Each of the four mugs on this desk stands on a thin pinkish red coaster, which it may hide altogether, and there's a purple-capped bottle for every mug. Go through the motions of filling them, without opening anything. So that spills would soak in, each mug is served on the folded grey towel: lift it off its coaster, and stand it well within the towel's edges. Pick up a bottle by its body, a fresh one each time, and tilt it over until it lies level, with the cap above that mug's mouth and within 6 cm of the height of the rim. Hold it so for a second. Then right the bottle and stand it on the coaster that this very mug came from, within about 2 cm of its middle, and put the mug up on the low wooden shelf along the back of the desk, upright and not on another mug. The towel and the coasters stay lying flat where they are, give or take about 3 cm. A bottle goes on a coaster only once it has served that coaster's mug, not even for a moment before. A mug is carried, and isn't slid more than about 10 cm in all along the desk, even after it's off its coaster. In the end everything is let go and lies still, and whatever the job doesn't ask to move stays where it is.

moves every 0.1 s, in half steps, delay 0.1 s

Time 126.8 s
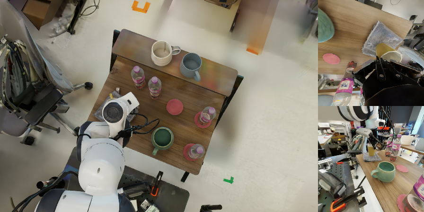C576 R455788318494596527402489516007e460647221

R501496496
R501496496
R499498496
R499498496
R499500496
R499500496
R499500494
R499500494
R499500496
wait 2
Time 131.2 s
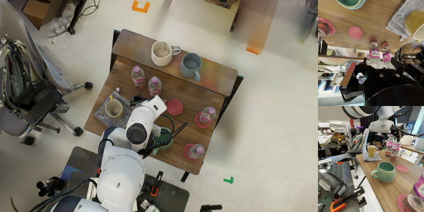C576 R490768328510579560402499518088e467645214

R522528522504496499500
R519528520
R513528519
R507526519
R505526517
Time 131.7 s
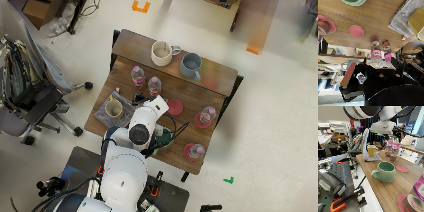C576 R493769329511578561402500518088e468646215

R505526515
R504522511
R503514507
R502504502
R498496500
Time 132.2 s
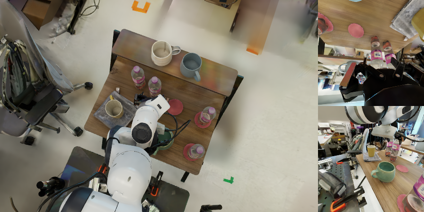C576 R494773331510578562401500516088e471649218

R498492498
R497492495
R497494495
R495494495
R495494495
R495494495
R495496495
R495498493
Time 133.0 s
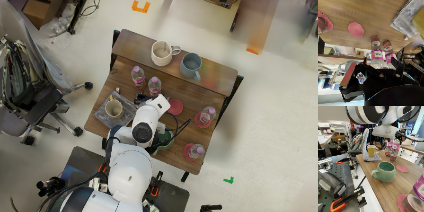C576 R494772331510578562401500516088e471650218

R495500493
R493502493
R495502493
R497502495
hold
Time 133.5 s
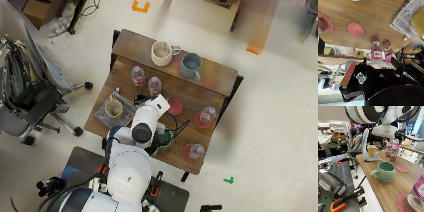C576 R493772331510578562401500516088e471649218

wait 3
R503510517
R506520534
R510534559
R516548580
R521556589
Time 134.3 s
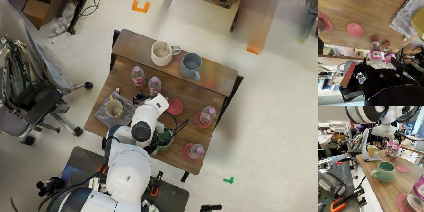C576 R493773332509578561401500515088e471650219

R523560587
R523554573
R522546561
R520534544
R518526534
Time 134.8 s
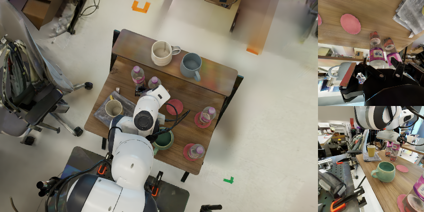C576 R494778342509578561401499515088e472657225

R516520525
R515518521
R513518517
R511518516
R510518514500500498460
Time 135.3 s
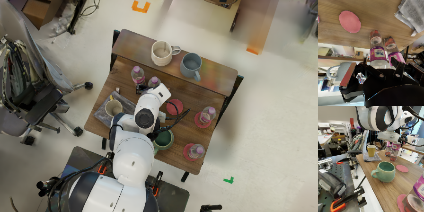C576 R495779344509578562401499516088e472659227

R506514511500500498460
R505508507500498498460
R504502503500498498460
R502498500502498498460
R502496498502498498460
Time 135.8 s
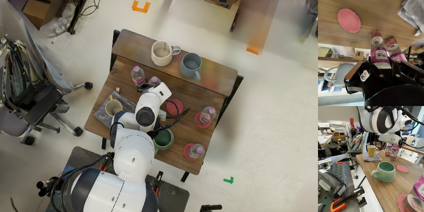C576 R496782346510578562401499516060e472662229

R503496496502500498460
R503496496502500498460
R503496496
R503496496
R500496498
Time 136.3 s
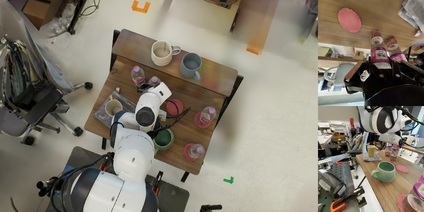C576 R496782346510578562401500516060e472662229

R498496498
R494486497
R494474497
R493466493496500501490
R490458488494500501490
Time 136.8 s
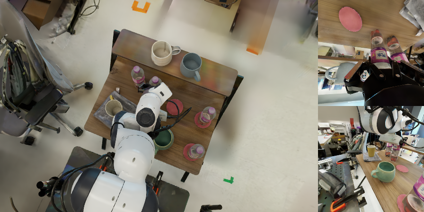C576 R497781346510577563401500516060e472662229

R483460472482502501490
R476466455471502501490
R465472435457504500490
R461474422449504501490
R455476409443506500490
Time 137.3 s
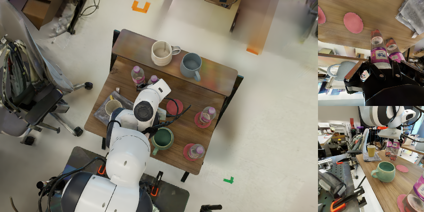C576 R495778344511582556401502515060e469657227

R452476404443508502490
R451478400441510500490
R451482398441510500490
R451484400441510498490
R452484406442508496490
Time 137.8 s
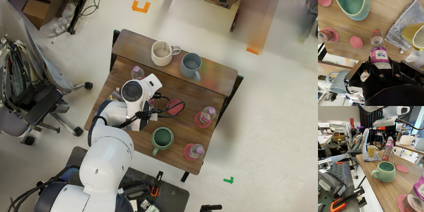C576 R486777329511597521401508514060e458648223

R454484415442506494490
R459484422443504492490
R462484428441504489490
R463484432441504487490
R466488441442502485490
